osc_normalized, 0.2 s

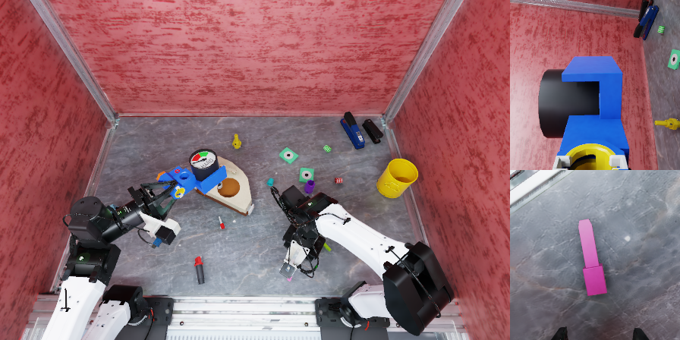R 150 -156 81, -16 11 -98, 52 86 1, 36. L 241 165 302, 64 -77 -7, -15 -3 -99, 36. Camera -83 -38 924, 52 1 -85, 1 -100 -1

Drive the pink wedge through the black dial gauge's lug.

[-0.005, 0.002, -0.034, 0.002, -0.004, 0.029, 0.28, -0.008, 0.029, 0.017, -0.009, -0.014, -0.025, 1.00]
